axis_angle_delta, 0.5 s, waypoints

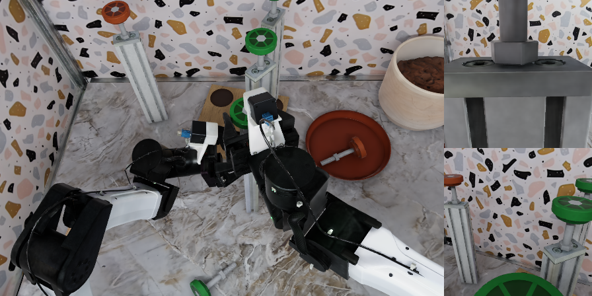R 350 6 376, 93 35 -6, 35 -94 1, 61. L 353 7 249, 9 -98 16, -100 -9 0, 61. Camera 0 -10 853, 51 10 -85, 6 -100 -8

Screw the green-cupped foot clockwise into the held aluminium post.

right position: 0.1 -0.1 0.0; rotation: 0.27 0.09 -0.96 0.2; gripper: 5.3
left gripper: 2.0
